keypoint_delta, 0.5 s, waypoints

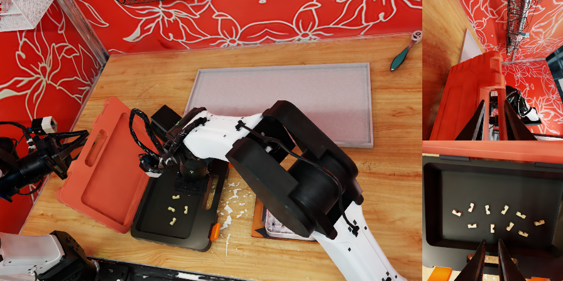R -218 658 363, -33 94 5, 18 1 98, 22. L -423 510 434, 83 13 55, 19 -98 -5, 32. Camera 705, -21 79 58, 97 26 0

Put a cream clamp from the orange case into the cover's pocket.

R484525502498501499500500508 L500500500501496500499504500
